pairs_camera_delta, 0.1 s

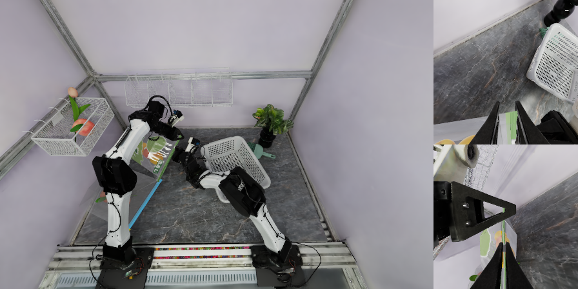R -206 18 813, -53 -58 62, 53 34 77, 7. L -197 -42 835, 52 27 81, 74 34 -59, 22. Camera 791, 0 -64 -77

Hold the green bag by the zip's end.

R: position x=+1 y=+2 z=+3 rotation rx=-0.8 ry=+1.0 rz=-0.2 grip=-5 | L: position x=+2 y=+1 z=-2 rotation rx=-0.2 ry=+0.5 rz=+0.4 grip=-5
